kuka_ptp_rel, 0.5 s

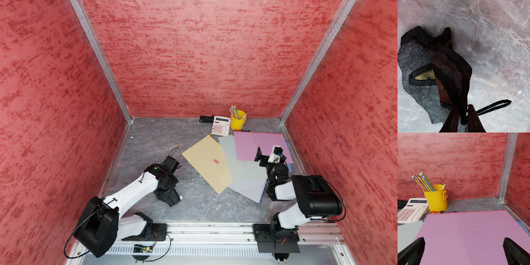R joints 0 90 12 76 6 4, 367 -323 148, 99 -11 -4, -11 -99 -3, 91. L joints -29 70 40 -47 -3 -70, 197 204 60, 20 -5 -98, 64 -75 17, 9. Camera -127 60 897, 64 0 -77, 0 -100 1

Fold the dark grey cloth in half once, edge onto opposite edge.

L: PTP_REL {A1 0.19, A2 0.20, A3 -0.14, A4 0.24, A5 0.19, A6 0.27}
L: GRIP(0.0)
